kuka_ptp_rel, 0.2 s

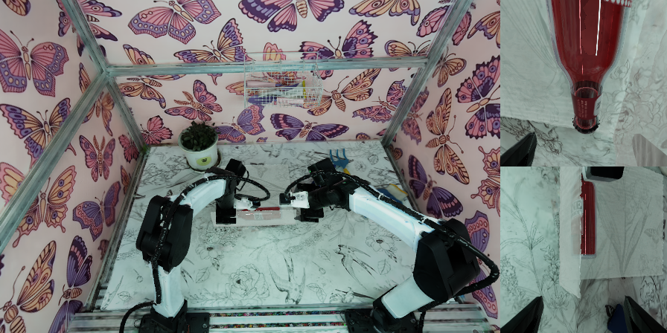R joints 28 91 68 -38 -15 -64, 322 -84 135, 29 46 -84, 94 1 33, 74. L joints -25 111 82 -55 -6 64, 354 159 60, 14 5 -99, -99 -1 -14, 90. Camera -121 65 889, 64 0 -77, -2 -100 -2

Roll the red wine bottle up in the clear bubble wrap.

R: GRIP(75.4)
L: PTP_REL {A1 1.66, A2 7.82, A3 11.48, A4 -10.47, A5 3.13, A6 1.31}
L: GRIP(90.6)
